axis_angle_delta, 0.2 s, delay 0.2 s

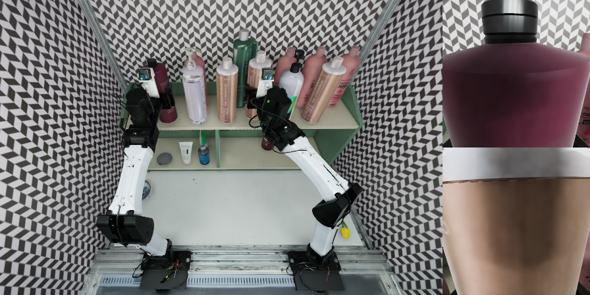R 494 -62 519, 99 9 9, 9 -100 2, 73. L 485 300 525, 100 0 8, 0 -100 0, 77. Camera -110 65 899, 63 1 -78, 0 -100 -1

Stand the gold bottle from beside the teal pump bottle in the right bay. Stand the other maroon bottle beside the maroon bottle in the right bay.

right position: -0.4 -0.3 0.7; rotation: 0.52 -0.86 0.00 1.0; gripper: 3.3
left position: 0.0 0.0 0.5; rotation: 0.03 -1.00 -0.01 1.6; gripper: 3.6
